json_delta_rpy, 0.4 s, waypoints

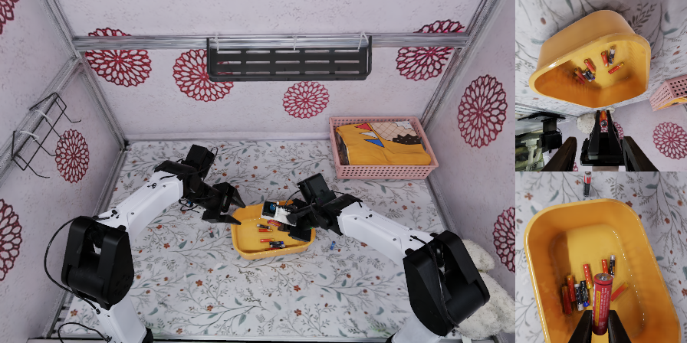R 323 -43 110, 24 56 -79, 97 -14 19, 13. L 334 79 155, 1 -66 -75, 95 -22 22, 44. Camera -105 1 882, 63 3 -78, 2 -100 -3

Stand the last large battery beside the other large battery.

{"right": {"position": {"x": 8.5, "y": 9.9, "z": 34.2}, "rotation": {"roll": 8.5, "pitch": -5.5, "yaw": -0.4}, "grip": 0.00}, "left": {"position": {"x": -0.6, "y": -65.4, "z": 11.9}, "rotation": {"roll": -12.5, "pitch": -0.5, "yaw": -0.9}, "grip": 0.49}}
